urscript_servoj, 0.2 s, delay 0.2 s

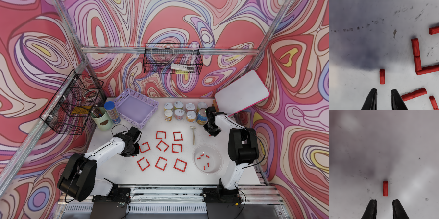R joints 4 109 74 -48 13 56, 374 -318 47, 14 -22 -96, -81 -59 2, 18. L joints -24 82 45 -48 -4 -33, 223 218 44, 11 3 -99, 16 -99 -1, 19. Camera -101 17 896, 63 0 -78, 0 -100 1
servoj([0.0695, 1.9022, 1.2956, -0.8369, 0.2256, 0.9766]) # right
rq_move(205) # right
servoj([-0.4187, 1.4334, 0.7854, -0.8314, -0.0754, -0.5709]) # left
rq_move(202) # left

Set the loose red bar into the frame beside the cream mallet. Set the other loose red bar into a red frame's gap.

servoj([0.0626, 1.9352, 1.2923, -0.8060, 0.2196, 1.0000]) # right
rq_move(203) # right
servoj([-0.3932, 1.4650, 0.7632, -0.7662, -0.0675, -0.5387]) # left
rq_move(203) # left
